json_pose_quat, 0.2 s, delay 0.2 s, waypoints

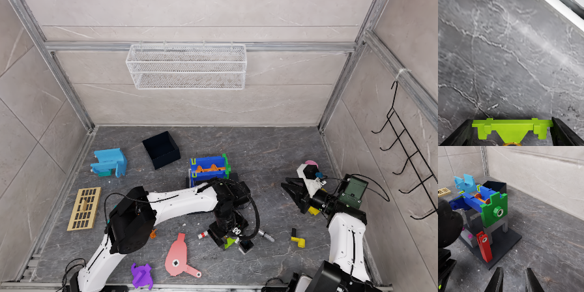R 288 -288 215, 65 72 -24, 74 -67 0, 22. L 172 -116 38, -31 -21 -93, -60 80 1, 75. Camera -115 -77 873, 65 1 -76, 1 -100 0
{"right": {"position": [0.288, -0.288, 0.215], "rotation": [0.248, -0.722, -0.318, -0.562], "gripper": 0.022}, "left": {"position": [0.172, -0.116, 0.038], "rotation": [0.184, 0.310, -0.931, 0.054], "gripper": 0.075}}

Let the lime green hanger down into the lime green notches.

{"right": {"rotation": [0.248, -0.723, -0.323, -0.558]}, "left": {"position": [0.220, -0.091, 0.114], "rotation": [0.224, 0.355, -0.892, 0.170], "gripper": 0.034}}
